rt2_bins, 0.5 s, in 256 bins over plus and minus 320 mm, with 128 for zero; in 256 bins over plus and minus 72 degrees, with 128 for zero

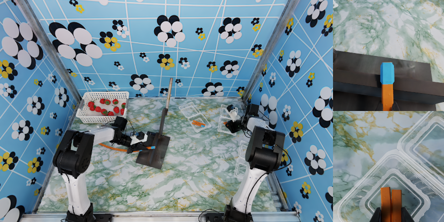R 487 -406 46, 52 26 -81, 42 -91 -2, 22. L 334 74 63, -11 -86 -51, -99 12 1, 11. Camera -91 -39 909, 62 0 -78, 0 -100 -1

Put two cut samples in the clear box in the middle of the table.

0 128 129 128 129 128 129 209 128 128 128 128 128 128 239
